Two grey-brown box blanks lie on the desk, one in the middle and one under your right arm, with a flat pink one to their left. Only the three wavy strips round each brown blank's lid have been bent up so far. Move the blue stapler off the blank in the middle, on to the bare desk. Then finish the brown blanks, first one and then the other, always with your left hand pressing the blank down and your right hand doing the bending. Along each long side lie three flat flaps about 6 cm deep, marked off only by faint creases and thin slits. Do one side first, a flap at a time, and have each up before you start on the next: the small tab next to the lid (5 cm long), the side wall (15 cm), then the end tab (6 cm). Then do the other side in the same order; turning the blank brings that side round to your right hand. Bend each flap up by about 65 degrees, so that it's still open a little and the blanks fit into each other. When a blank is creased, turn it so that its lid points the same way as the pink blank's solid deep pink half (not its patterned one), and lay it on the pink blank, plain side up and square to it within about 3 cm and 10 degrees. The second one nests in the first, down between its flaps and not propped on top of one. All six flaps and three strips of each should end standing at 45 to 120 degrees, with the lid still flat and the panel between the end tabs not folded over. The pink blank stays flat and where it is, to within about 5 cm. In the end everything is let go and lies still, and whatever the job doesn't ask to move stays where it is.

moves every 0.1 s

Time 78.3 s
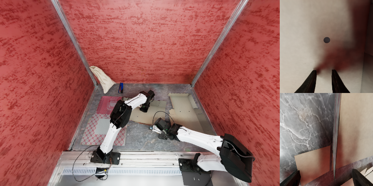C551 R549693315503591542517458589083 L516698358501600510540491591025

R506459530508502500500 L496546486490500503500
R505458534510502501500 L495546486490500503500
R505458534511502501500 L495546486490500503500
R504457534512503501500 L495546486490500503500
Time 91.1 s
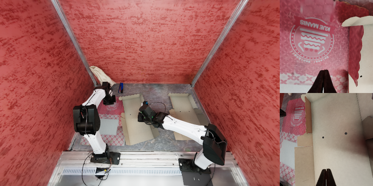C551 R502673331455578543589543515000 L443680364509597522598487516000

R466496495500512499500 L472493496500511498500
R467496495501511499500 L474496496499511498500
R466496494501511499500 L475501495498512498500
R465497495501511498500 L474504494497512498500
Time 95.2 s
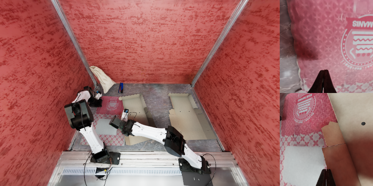C551 R465685324467579551591540496000 L411691364516597519599484495000

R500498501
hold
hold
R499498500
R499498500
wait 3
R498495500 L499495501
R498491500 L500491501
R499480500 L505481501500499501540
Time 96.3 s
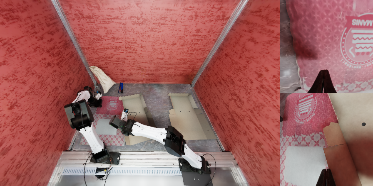C551 R464684325467579552591541496000 L412690364517597518599484495008

R502472501 L511472501501497502540
R512470503500498500500 L523469500501495504529
R522470504500497500500 L533465500501493505506
R526472504500496499500 L532467499502492506500
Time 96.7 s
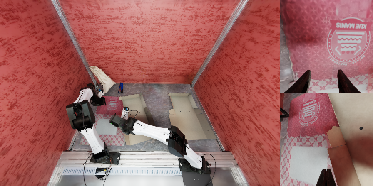C551 R467678325466579551591541496000 L420684365514597518599487496045

R533474507500495500500 L534476496501490506500
R536479508500493501500 L534486494500488506500
R541486507500492500500 L537491493499488506500
R526487506500493502500 L526492497500490505500
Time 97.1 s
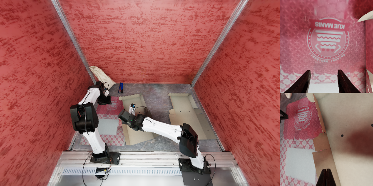C551 R480674328467580550592539498000 L433680364508598517600491501045

R524486506501492503540 L525492498501489505500
R526488506501491504540 L527493498502488506500
R536492506501490502535 L534494497502487507500
R526489506502492503511 L527493499503490505500
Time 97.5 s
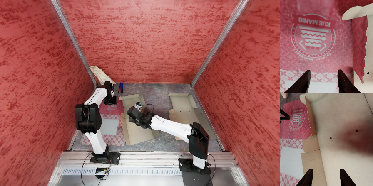C551 R490674330465581547592538502044 L443680363504599516600495507045

R524488508502492504506 L525495500503489505500
R526491506502491504500 L523499500503487506500
R534495505501490503500 L530502499503487507500
R526493505502491503500 L525502500503490506500
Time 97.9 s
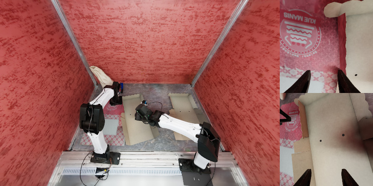C551 R503673334463581545592539505049 L456680362498599516599500513045

R525492507502491504500 L518509500503490505500
R525495506502490504500 L511515502502489505500
R533499505502489503500 L512521502502489506500
R525497504502491503500 L511518502501492505500
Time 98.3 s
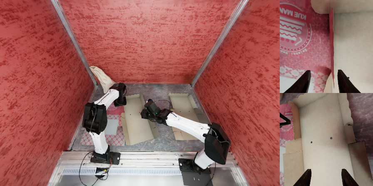C551 R514675337461581543591539509049 L462683362494598517598503520045

R523499504502490503500 L507521502501494504500
R523502504503489504500 L500521503502494503500
R527508503502488503500 L498523503502494503500
R526513504502489503500 L497522503502496503500
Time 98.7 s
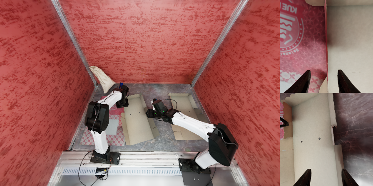C551 R525678340459581541591540513049 L464689361492598516597504523045

R516513503503489504500 L497518504502496503500
R506512499503490504500 L497514504502497503500
R497510498504491504500 L497510504502498503500
R492508498504493504500 L497508503501498502500
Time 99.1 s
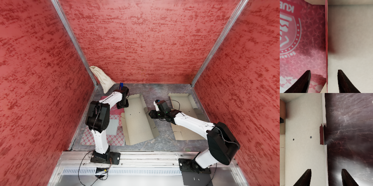C551 R529683340456581539590540518049 L464691362491598517597504524045

R491509498503494503500 L497507502501498502500
R492511497501495503500 L497507501
R493513497500496502500 L497506501
R494514496500497501500 L497506501500498503500
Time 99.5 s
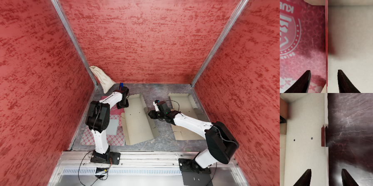C551 R528685341454579540589541521049 L464692362491598517597505525045

R494514495500497501500 L497505501
R493514495500497501500 L498503501
R493513494499497501500
R493511495499497501500
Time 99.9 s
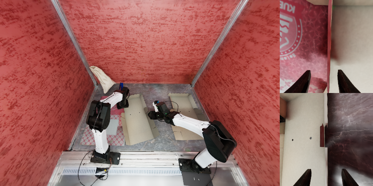C551 R527687341454579540589541521049 L463693362489598517596507526045

R495509494499497501500
R495507494
R496507494
R496508494
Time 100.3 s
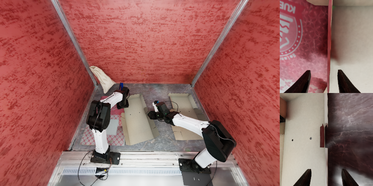C551 R527687341453579541588541521049 L463693362488598517596507526045

R496508494
R496507494
R497504496
R498500498
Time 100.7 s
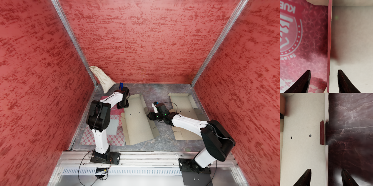C551 R526689340453579539588542522049 L463693362488598517596507526045

hold
hold
hold
hold
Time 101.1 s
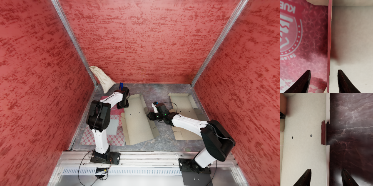C551 R526689340452579539588542523049 L463693362488598517596507526045

R501500500500501500474 L504499500500501499479
R502500500500501500474 L507499501500501499479
R502500500500501500462 L506499501500501499465
R501499500500501500475 L504499502500500499476
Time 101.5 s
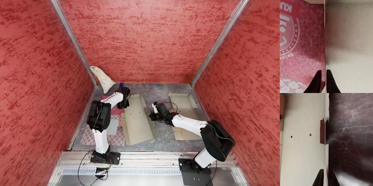C551 R526689339452579538588542523005 L464693362488598517597507525005

R501498501501501500492 L502499502500499500493
R502499501 L502499503
L502499503
L503499503
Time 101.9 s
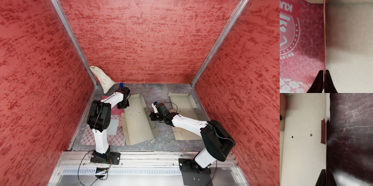C551 R526689340452579538587543523002 L464693362488598517597508525002

R501497500 L503496503
R501495500 L502494503
R501491500 L502491503
R501487500 L502489502
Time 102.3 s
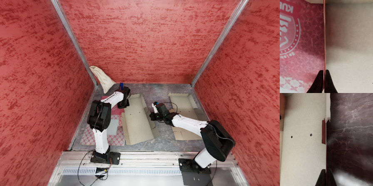C551 R526689340452579539588542522002 L465692362488598516597508524002

R501486500 L502488502
R500484500 L500488501
R499485501 L498490501
R498486501 L498492502
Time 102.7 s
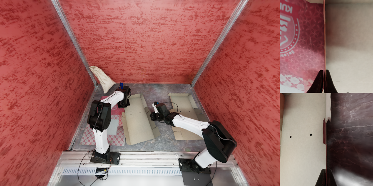C551 R527688339453579539588542522001 L466691362489598516597507524002

R498488502 L498493502
R498488502 L498493502
R498488502 L497494502
R498488502 L497493503
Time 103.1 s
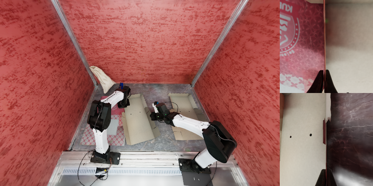C551 R527688339453580538588541522001 L466691362489598515597507524002

R498489502 L498494503
R498492502 L499494502
R498495501 L499494502
R498497501 L499495502
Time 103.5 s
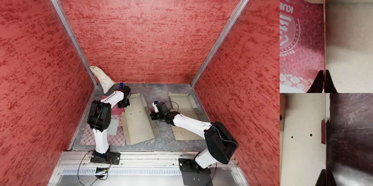C551 R527686339453579539588541522001 L466690362488598516597507524002

R498498501 L499495502
R498498501 L499495501
R498499501 L499497501
hold
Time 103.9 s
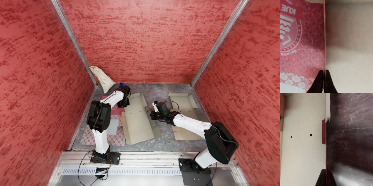C551 R527685340453579539588541522001 L465689362488598517597507525002

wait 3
R497497500 L498498501
R496494500 L497496501500500499499
R488487498500502501499 L490489502501502498499
R481483496499503501499 L484483502501503498499
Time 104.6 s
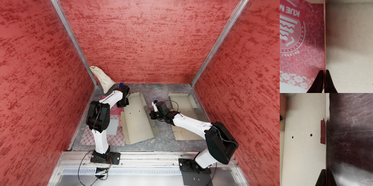C551 R525684340453578540588542523002 L464688362488598517597507525002

R471482492499505500499 L476481502501505496499
R465485489498507500499 L472482502500507495499
R474494490497507499499 L480489501500507495499
R474505489495508498499 L481494502500507495499
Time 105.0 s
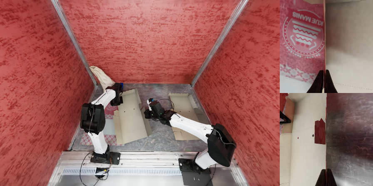C551 R512673338451574545587544523002 L452682363489598519597506522002

R473515489493509496499 L481497503500508493499
R476519491493508496499 L484499503500508493499
R471517491494509497499 L480500503500508493499
R469516489494509497499 L479500504501508493499
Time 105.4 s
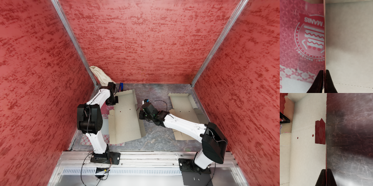C551 R502673336453576546588544518002 L442682363493598518598503517002

R473517490495508496499 L483500504501508493499
R471516491496509497499 L481500505502508492499
R470516491496510497499 L481500506502509492499
R473516492496509497499 L485500507502508492499
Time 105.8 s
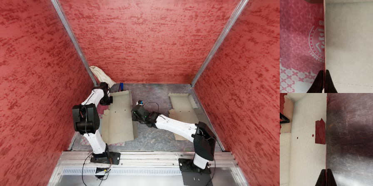C551 R490672333455576547589544513002 L432681363497598519599501513002

R471516492496509497499 L483501507502509492499
R470517492496510496499 L483503508501509491499
R474518493496509496499 L486506506500508491499
R471519491496509496499 L484510505498508491499
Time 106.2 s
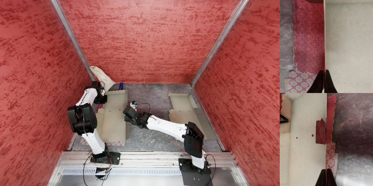C551 R479671332458576550589545508002 L422678365500597523600498507002

R471520489496509496499 L484513503497509490499
R477520491496508495499 L490513503497508491499
R477521490496508495499 L490513501497507490499
R478522490496508495499 L491512501497508490499
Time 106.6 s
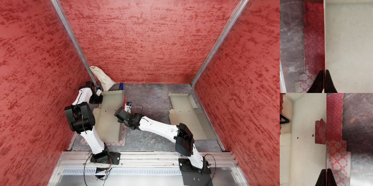C551 R469671330459576551589545504002 L414679366503597522600496503002

R485522493497507495499 L496512503497506490499
R489525492497506495499 L499515500496506490499
R492528492497505494499 L503517499496505490499
R494531494497505494499 L504520501497505491499
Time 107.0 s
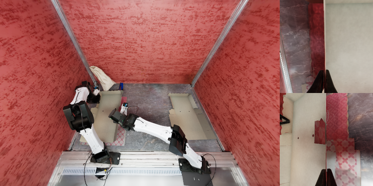C551 R462671329461576552589546499002 L408679367506597522600494498002

R496535495498504494499 L505523500497504491499
R501539496498503494499 L510527500497503491499
R503538497498503494499 L511528500497502492499
R503537498498502495499 L511529500497502493499
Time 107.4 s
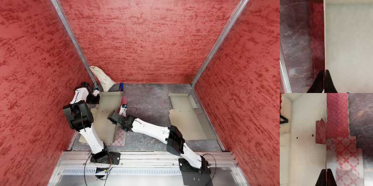C551 R461674328462577552589545498002 L407682366508597522600492497002

R503536497499502495499 L511526500497502493499
R503537498499502495499 L510526500497502493499
R503536498499502495499 L510526500497502494499
R503536498499502495499 L510527500498502494499
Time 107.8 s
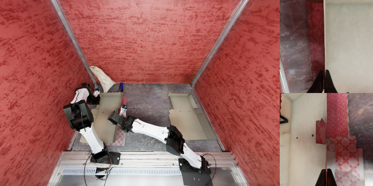C551 R461676328462577552589545498002 L407684367509597522600492497002

R503536497499502495499 L510526499498502494499
R503536497499502495499 L511525499497502494499
R503535497499502495499 L511523499497502493499
R503533498499502495499 L510522499497502493499
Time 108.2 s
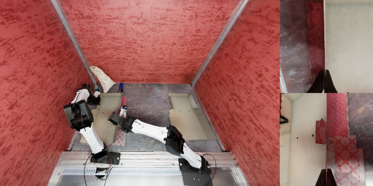C551 R461678328462576552589545498002 L407686367508597522600492496002

R504532497498502495499 L511521499497501493499
R504531497498502495499 L511520498497501493499
R504530497498502495499 L511519498497501493499
R504530497498502494499 L511519498497501493499
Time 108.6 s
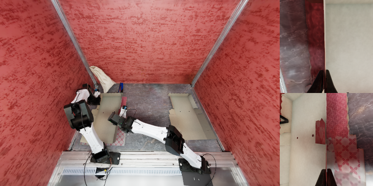C551 R461679328463577552589545497002 L407687367509597522600492496002

R504530497498502494499 L511519498497501493499
R504526497499501495499 L510517497497501494499
R503515497499501497499 L509510497498501495499
R501503499 L506503499499500497499
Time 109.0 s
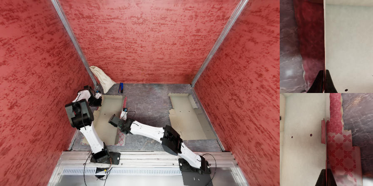C551 R462687327467580551591540496002 L409692366513597519599487495002

R499496501 L503498501
R499496501 L502498501
R499496501 L502498500
R499496501 L501499500
R499496501
R499496501
R499496501
R499496501
R499496501
R498496501
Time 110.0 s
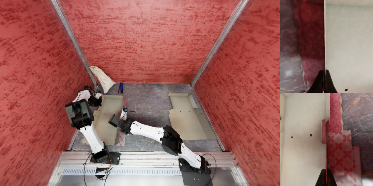C551 R462687327468579551591540495002 L410691366514597520599486495002

R498496501
R498496501
R498496500
R498497500
R498498500
R499498500
R499498500500500501514 L500500500500500500514
R499498500500500501513 L500500500500500500513
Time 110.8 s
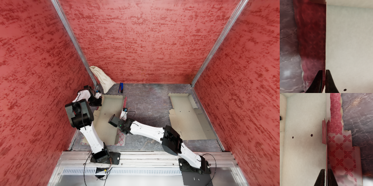C551 R462686327467579552591542495009 L410691367515597520599485498009

R499499500500499500509 L499500500500501501509
R503502500 L497500500500504503500
R505504500499499497500 L497500500500505503500
R505504500 L496501500500504503500
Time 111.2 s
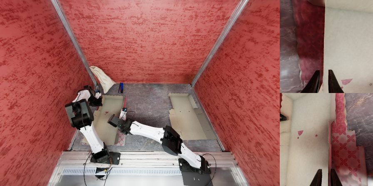C551 R460685327465578552590543495013 L411691367516597520599484499014

R505504500 L496501499500504503500
R506504500 L497502499500503503500
R505501501 L498498499
R505497501 L498495499
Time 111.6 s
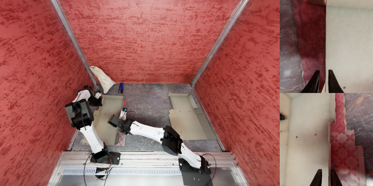C551 R461686327466579551591542495013 L410691366515597519599486496014

R503488501 L499486499
R501480501 L500477500
R502471502 L501468500
R505469502 L503464498
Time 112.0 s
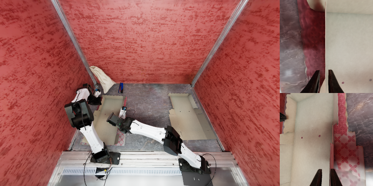C551 R460680327465578552590543496013 L409687367514597520599486496014

R518471505 L508463493
R529473507500500496500 L512463490499499500500
R541478511500500494534 L516466488499498501516
R547480516501500494534 L517467489499498501516
